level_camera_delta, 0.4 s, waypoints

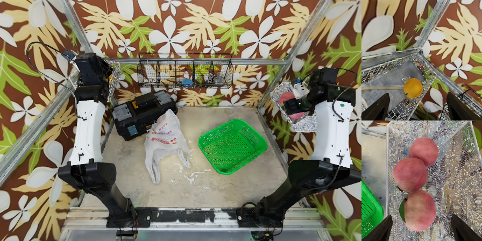R 551 453 452, 43 75 50, 88 -47 -7, 78. L -377 320 553, -51 14 85, 72 -48 51, 76. Camera 802, 0 77 63, 100 0 0

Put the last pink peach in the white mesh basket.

R476449470526511494501 L500500500500500500499
